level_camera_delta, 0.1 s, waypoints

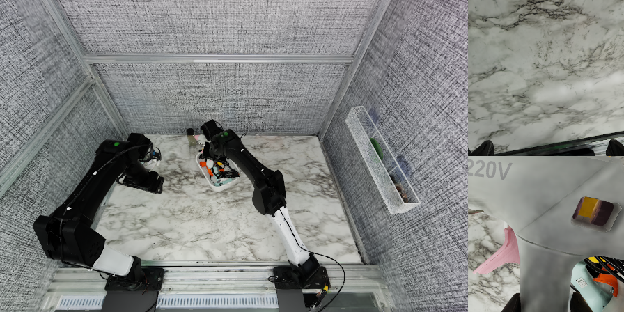R -100 729 595, -29 87 40, 94 33 -5, 34. L -319 675 396, 1 100 9, 97 1 -25, 86. Camera 881, 0 77 63, 100 0 0

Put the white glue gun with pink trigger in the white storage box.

R505522496495501494515 L500500501500500500501
